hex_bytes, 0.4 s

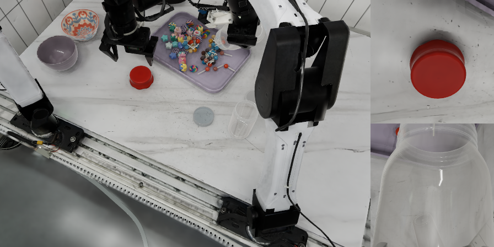R 164 516 524, 32 91 28, 22 -36 91, 72. L -142 578 491, 0 100 -2, 98 0 -18, 93. Camera 681, 0 89 45, 100 0 0

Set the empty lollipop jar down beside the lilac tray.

7FE7FE8018047F68055707FB7F97F7800800800000
